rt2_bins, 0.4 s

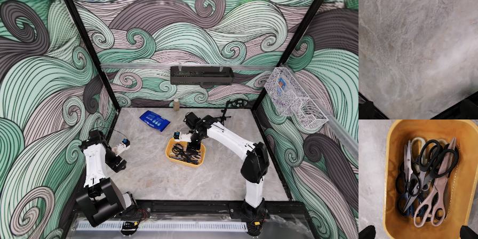R 292 -1 152, 4 25 -97, 99 -16 0, 88. L 202 390 138, 14 -10 -99, -60 -80 -1, 89. Camera -124 65 893, 64 0 -77, 1 -100 1

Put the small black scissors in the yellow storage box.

1 128 128 128 128 128 128 0 128 128 128 128 128 128 1
